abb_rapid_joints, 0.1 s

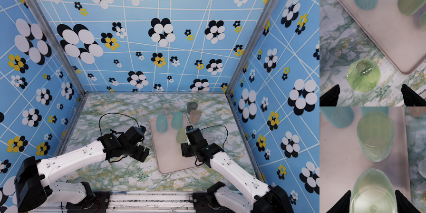R joints 28 60 35 -33 6 15, 240 -198 95, 50 15 -85, 20 -98 -5, 62. L joints -53 77 57 -43 -5 -24, 206 59 138, 33 -29 -90, -48 -87 11, 91. Camera -112 -50 876, 63 1 -77, 0 -100 -1
T_ROB_R: MoveAbsJ [27.6,60.3,34.7,-33.0,6.0,14.9], vmax, fine, tool0;
T_ROB_R: g_MoveTo 62.2;
T_ROB_L: MoveAbsJ [-52.9,77.0,57.4,-43.4,-5.4,-24.0], vmax, fine, tool0;
T_ROB_L: g_MoveTo 91.2;

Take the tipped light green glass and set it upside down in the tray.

T_ROB_R: MoveAbsJ [28.3,60.9,31.7,-31.5,7.9,13.9], vmax, fine, tool0;
T_ROB_R: g_MoveTo 21.4;
T_ROB_L: MoveAbsJ [-54.0,78.5,58.0,-47.8,-8.8,-23.6], vmax, fine, tool0;
T_ROB_L: g_MoveTo 91.4;
